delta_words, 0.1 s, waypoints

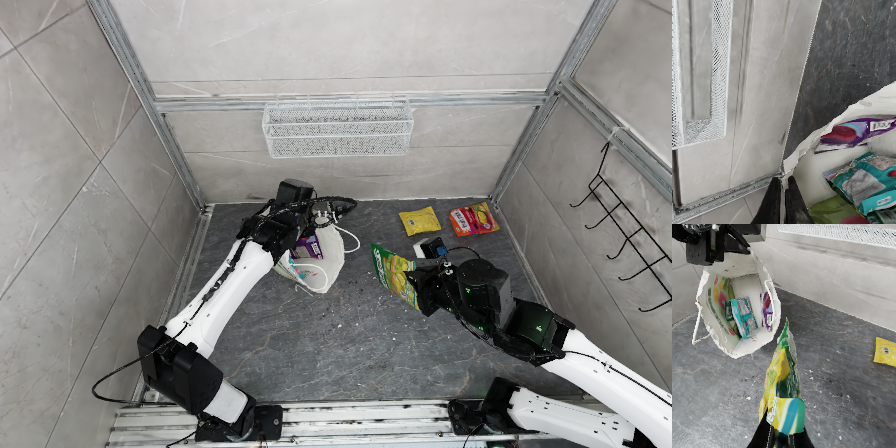R 156 586 345, -56 43 71, 80 3 60, 8. L -90 579 532, 6 57 82, 23 79 -57, 3. Camera 903, -1 77 64, 100 1 0

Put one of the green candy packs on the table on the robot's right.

R right 5 down 12 away 32 tipaway 5 ccw 4 tipright 5 close 7 L left 3 up 1 near 1 tipaway 0 close 3
